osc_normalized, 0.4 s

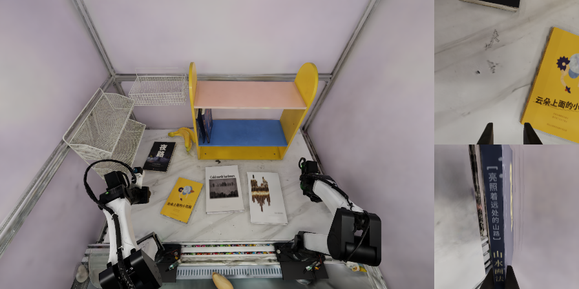R 206 -469 111, 0 -79 -61, 2 -61 79, 6. L 214 363 136, 48 -10 -87, 0 -99 11, 22. Camera -117 50 893, 63 -1 -78, -1 -100 0

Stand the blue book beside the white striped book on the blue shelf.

[-0.049, 0.295, 0.070, 0.105, -0.115, 0.040, 1.00, 0.000, 0.000, 0.000, 0.000, 0.000, 0.000, 0.54]
